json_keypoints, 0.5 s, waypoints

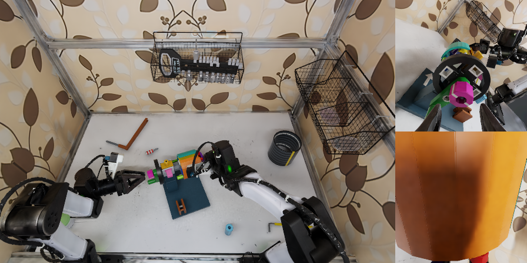R 358 -94 151, 68 40 -61, 59 20 78, 20. L 274 152 153, 34 -94 -3, -68 -27 68, 43. Camera -112 -78 901, 63 3 -78, 2 -100 -2
{"right": {"points": [276.0, -142.1, 224.2, 346.0, -97.8, 135.2, 369.4, -90.1, 166.3]}, "left": {"points": [232.9, 264.7, 156.9, 252.5, 143.5, 175.0, 295.5, 160.5, 131.6]}}

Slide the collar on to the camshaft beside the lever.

{"right": {"points": [274.3, -139.3, 224.9, 347.5, -87.4, 144.6, 359.2, -83.5, 160.3]}, "left": {"points": [223.3, 277.1, 158.9, 243.7, 155.9, 176.8, 286.8, 173.5, 133.0]}}
